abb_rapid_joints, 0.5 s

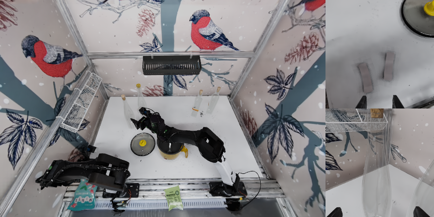R joints 56 128 90 33 6 -1, 380 226 205, 63 77 -7, 77 -63 1, 82. L joints 86 69 49 -82 40 110, 118 427 133, 60 -22 -77, -34 -94 1, 30. Camera -125 70 879, 64 -1 -77, -1 -100 0
T_ROB_R: MoveAbsJ [55.7,127.7,90.5,32.8,5.9,-0.8], vmax, fine, tool0;
T_ROB_R: g_MoveTo 81.5;
T_ROB_L: MoveAbsJ [85.7,69.3,49.1,-82.3,39.8,110.0], vmax, fine, tool0;
T_ROB_L: g_MoveTo 30.0;

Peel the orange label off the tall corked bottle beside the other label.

Stop;
